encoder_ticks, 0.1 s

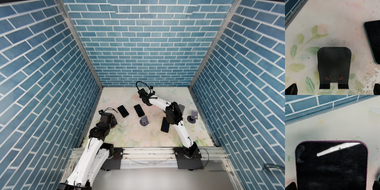R joints 39 140 119 -39 47 49, 519 -44 103, 73 -35 -59, -42 -91 2, 93. L joints -9 38 34 -49 -21 -29, 208 335 150, 62 28 -74, 45 -89 3, 93. Camera -115 51 871, 64 -1 -77, -1 -100 0
2496,3639,3402,1610,2580,2607,93,1947,2476,2433,1492,1804,1719,93

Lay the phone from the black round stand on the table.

2492,3637,3403,1618,2570,2610,93,1947,2476,2433,1492,1804,1719,93
